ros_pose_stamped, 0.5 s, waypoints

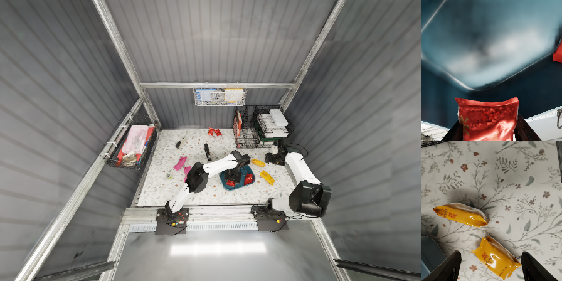R 296 -370 135, 32 -7 -95, -22 -98 0, 64. L 171 -81 82, -23 0 -97, -36 -93 8, 46. Camera -114 66 882, 63 -1 -78, -2 -100 0
right_pose: {position: {x: 0.2960, y: -0.3705, z: 0.1349}, orientation: {x: 0.980, y: -0.110, z: 0.165, w: 0.017}}
right_gripper: {position: 0.0638}
left_pose: {position: {x: 0.1714, y: -0.0812, z: 0.0816}, orientation: {x: 0.976, y: -0.186, z: -0.112, w: 0.019}}
left_gripper: {position: 0.0463}

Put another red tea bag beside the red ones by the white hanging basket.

right_pose: {position: {x: 0.2960, y: -0.3705, z: 0.1350}, orientation: {x: 0.980, y: -0.109, z: 0.166, w: 0.017}}
left_pose: {position: {x: 0.1837, y: -0.0888, z: 0.1404}, orientation: {x: 0.977, y: -0.186, z: -0.064, w: 0.077}}
left_gripper: {position: 0.0358}
